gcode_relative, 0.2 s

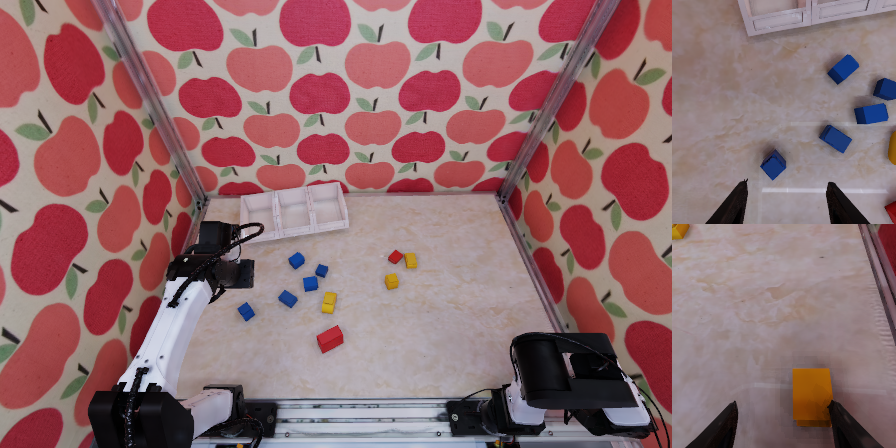R 114 -428 52, 77 8 -64, 4 -100 -7, 66. L 294 301 186, 49 -1 -87, -1 -100 0, 56. Camera -126 43 883, 64 2 -77, 0 -100 -2

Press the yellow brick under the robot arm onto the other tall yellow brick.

T1 G91 G1 X6.9 Y-0.3 Z-11.7 A-0.1 B-0.5 C-0.2 S66.4
T2 G91 G1 X0.0 Y0.0 Z0.0 A0.0 B0.0 C0.0 S56.0
